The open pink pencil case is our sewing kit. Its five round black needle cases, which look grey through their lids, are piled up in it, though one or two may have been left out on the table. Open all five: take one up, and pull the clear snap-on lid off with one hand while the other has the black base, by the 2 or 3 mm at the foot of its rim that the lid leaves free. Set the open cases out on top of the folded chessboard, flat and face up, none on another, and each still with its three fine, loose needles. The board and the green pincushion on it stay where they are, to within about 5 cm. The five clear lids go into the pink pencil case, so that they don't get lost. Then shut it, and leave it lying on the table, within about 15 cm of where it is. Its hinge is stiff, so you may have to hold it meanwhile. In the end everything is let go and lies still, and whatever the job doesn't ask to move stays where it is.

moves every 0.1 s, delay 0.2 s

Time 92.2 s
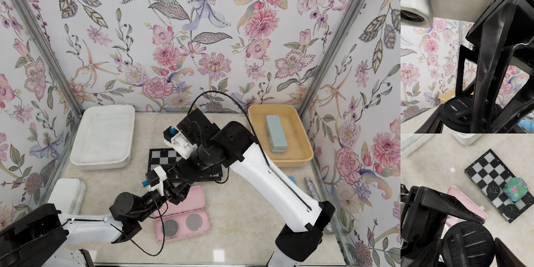C550 R489651345461587529559500580060 L493651345575462554559500419060

R500499499500500500490
R500500500500500500490
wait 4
L500501500499500500523
L500501500499500500523
L500501500500500500515
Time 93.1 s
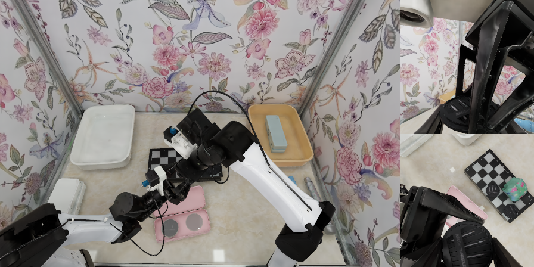C550 R489650345460587529559500580060 L493650345575462554559500419067

hold
L501502500
L500502500
R501496500 L500508500
R501492500 L499515500
R508492506 L488518495
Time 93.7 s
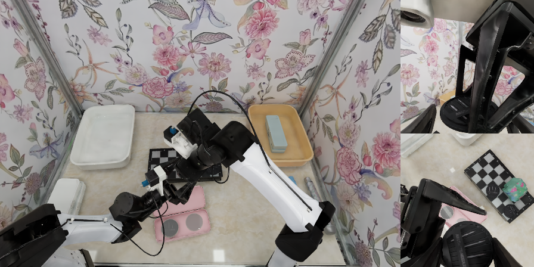C550 R489650345460587530559500580060 L493650344575462554559500419082

R515498512 L477519489
R529520525497499496490 L451510492
R538533534497498496490 L431497498
R522551543497501497490 L431493510502498497500
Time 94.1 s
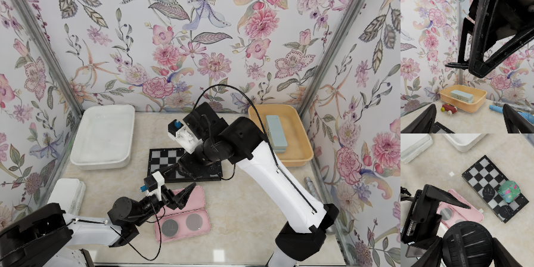C550 R497648350461586532563499578060 L484656343575464556560500420082

R498556548500504501490 L448499514500499500500
R468556555503508503490 L473510512497500503500
R452557561503513504490 L485515509495498504500
R445559569503519503490 L488513505496496503500
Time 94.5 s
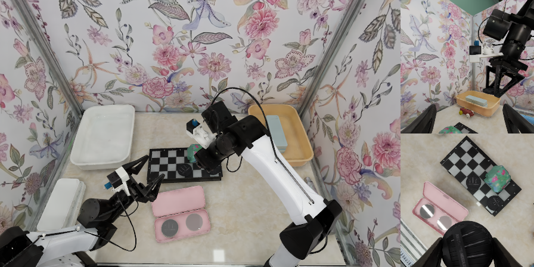C550 R502662361466589531567500574060 L465652348568458560566501425082

R445561568502522502490 L486510507497493502500
R447556567503524502490 L483510510497490502500
R449550568505525503490 L482511512497488502500
R456549560505525502490 L481510512497487502500
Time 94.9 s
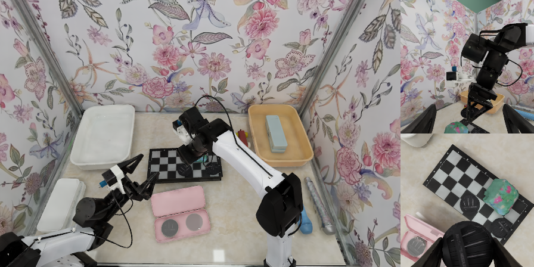C550 R485683380472589536580500561060 L462652349567459563569500427082

R463551551503524501490 L480510512497486502500
R476553534501517500490 L484510510497489502500
R485553521500511499490 L489511508497492502500
R495551509499506498490 L493511507497495503500
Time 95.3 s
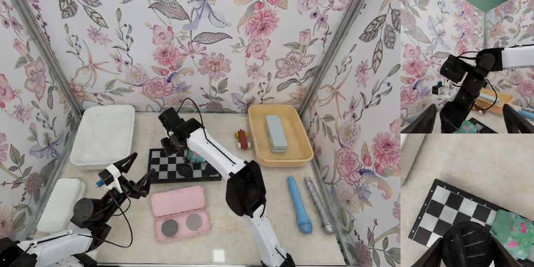C550 R472698398479587545591500541060 L458652352560459569576499435082

R497549506500503499490 L494511506498496503500
R498546503 L495511505498497503500
R498540502 L496510504498497503500
R496529504 L498508502498498502500
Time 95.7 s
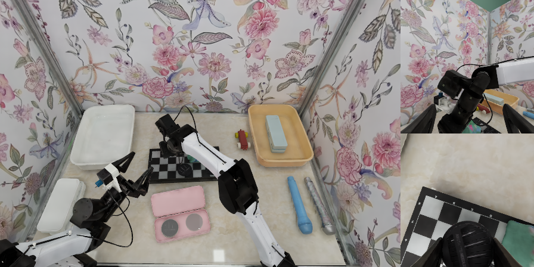C550 R472708399481587545593500538060 L457653352558460571577499436082

R497528503 L499505502
R498526501 L499503501
R500524500
R500520500
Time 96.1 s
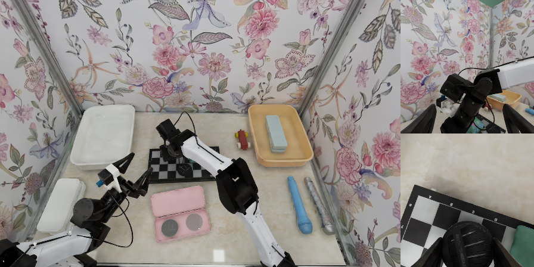C550 R471712400480586547593501538060 L456655353558462572578500437082

R500520499499501497490
R501521498498501497490
R501521498498501496490
R501520497498500497490
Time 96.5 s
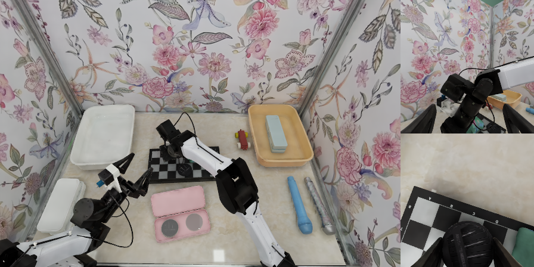C550 R470711401480586547593501537060 L456655353558463573578499438082

R501517497498500497490
R500508498
R499502499
R500502499
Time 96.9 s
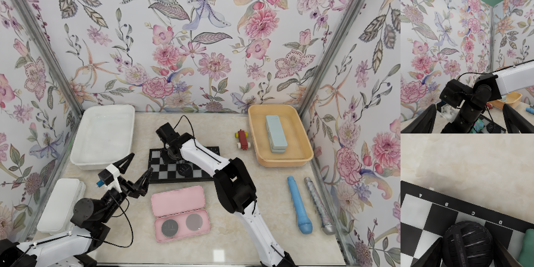C550 R471716400482587546593499537060 L456655353558463573578499438082

R500502500
R500502499
hold
R500502499
hold
R500502500
R500502499
R500502499
R501502499
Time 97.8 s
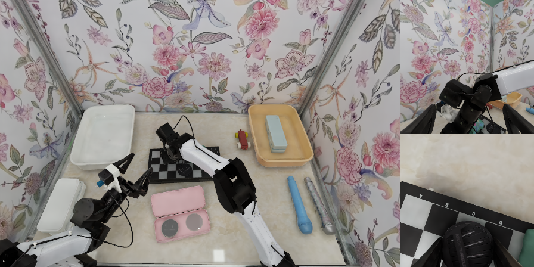C550 R471716400482587547593499537060 L456655353558463573578499438082

R501502499
R500502499499500500514
R500502499499500500513
R501502499499500500509
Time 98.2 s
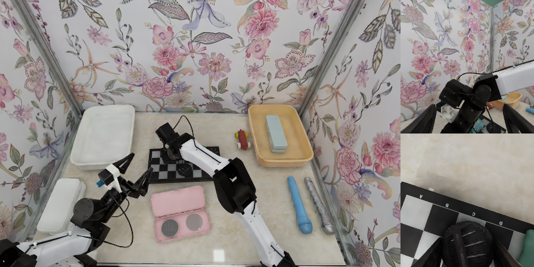C550 R471716401482587547593499537067 L456655353558463573578499438082

R500502498
R501502498
R501502498
R501491498 L493500504500497500500
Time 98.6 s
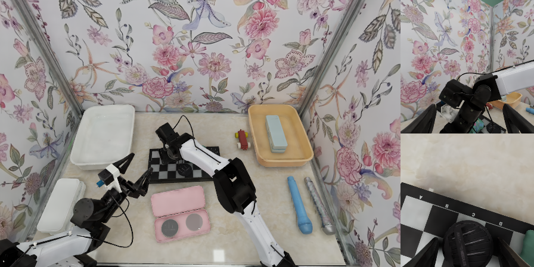C550 R471716401482587547593499537071 L456655353558463573578499438082

R502481497 L486500508500494500500
R503466496 L474500514500490500500
R502452497 L467500517500487500500
R501440496503500502500 L471500515500489500500
R501436493503500502500 L481500510500492500500
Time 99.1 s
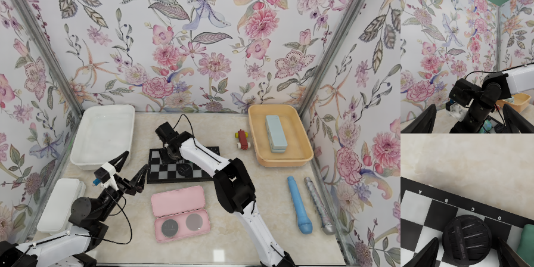C550 R472713399484589544593499537071 L449655357549462578584499446082

R503437471502500501505 L492500505500497500500
R503430455503500501505 L497500502
R504442433504500502500
R504448423506500504500
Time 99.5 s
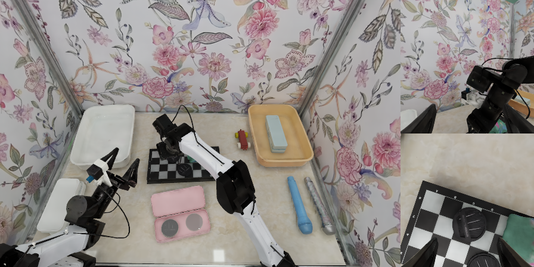C550 R471703393485590541592498538075 L443655360544462582588499452082

R505461421508501506500
R500470429510503508500
R499479434511504509500
R498483435510505510500
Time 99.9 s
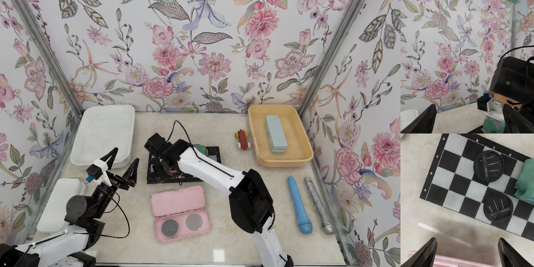C550 R473699362487592537590495543076 L443655360544462582588499453082

R498488436510505510500
R498491438510506511500
R497506454509507511500
R497519469509507511500
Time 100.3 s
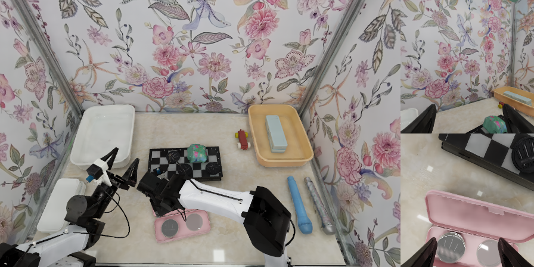C550 R474706332488591539589493546076 L443655360544463582588499453082

R496516489508508512500
R493507501508507512500
R488491509508506512500
R487485509507504511500
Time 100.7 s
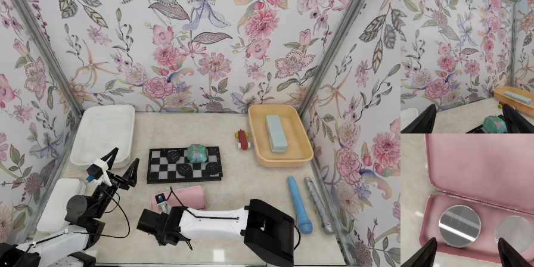C550 R477717324488591540590493543076 L443655360544463582588499453082

R491485508506503508500
R495486508506503506500
R497486507505502505500
R498487507505502505500
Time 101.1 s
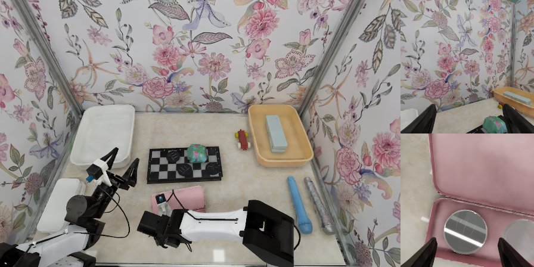C550 R474717325484589542591497541076 L443655360544462582588499452082

R498487506504502504500
R498487504503501504500
R498487503503501504500
R498489502502500503500
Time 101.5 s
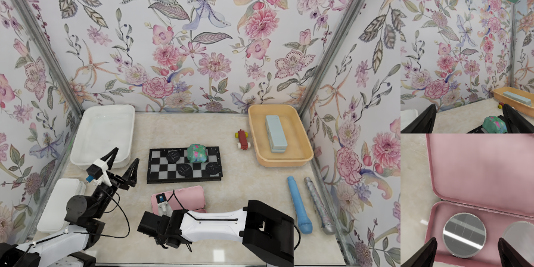C550 R474716326484588545592496539076 L443655360544462582588499452082

R499495501
hold
R500503499
R500503499
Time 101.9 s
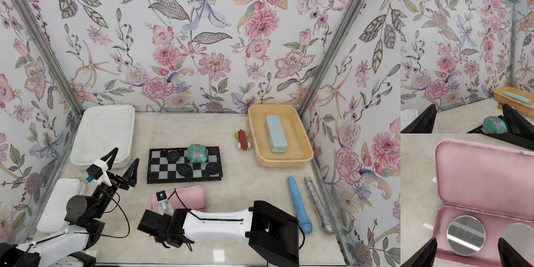C550 R473713327481586547592499539076 L443655360544462582588499452082

R500502499
R500503499
R500502499
R500502499
R500502499
R500502499
R501502499
R500510499
R500518499
R500524499
R500528499
R498522500
R496517500
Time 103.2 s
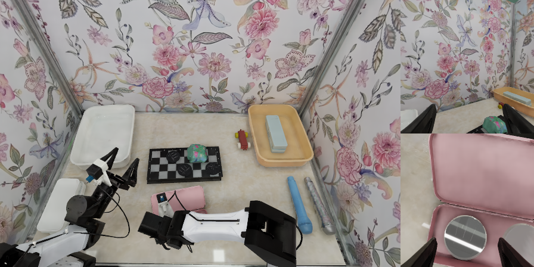C550 R474719326483587546592497539076 L443655360544462582588499452082

R496510500
R497507500
R498505500
R499505500
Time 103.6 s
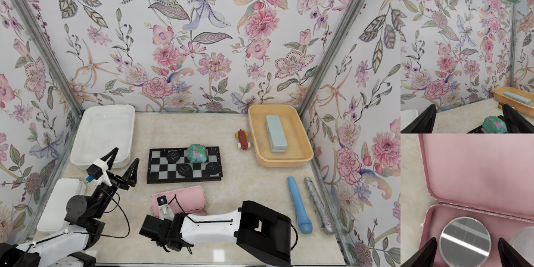C550 R473721326482587547592498539076 L443655360544462582588499452082

R500505500
R500506500
R501505500
R501503500
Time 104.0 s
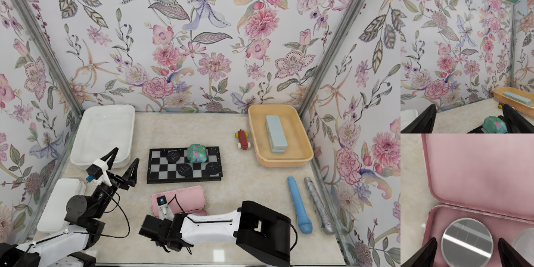C550 R473722326481586547592498539076 L443655360544462582588499452082

hold
hold
hold
R500500500499500500473
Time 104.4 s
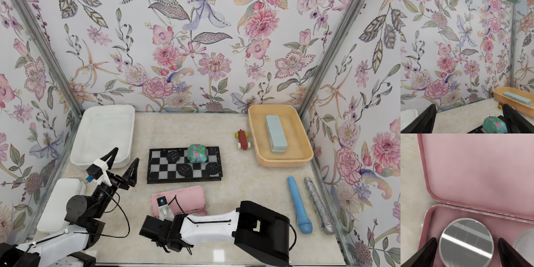C550 R473723326482586547592498539076 L443655360544462582588499452082

R500500500499500500473
R500500500499500500485
R500500500499500500487
R500500500499500500487
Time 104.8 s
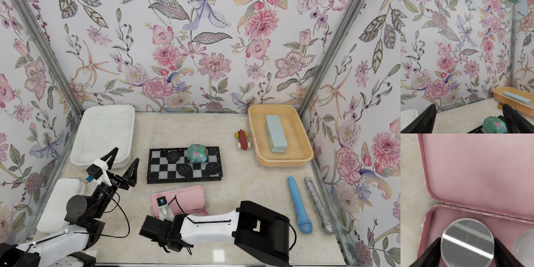C550 R473722326482587546592498540063 L443655360544462582588499452082

R500500499499500500487
R500488499
R500477499
R501460500
R501444503
R509431509502496503490 L508500496500501500500
R518425515502492503490 L515501492500503500500
R536424524502485501490 L527501485500505501500
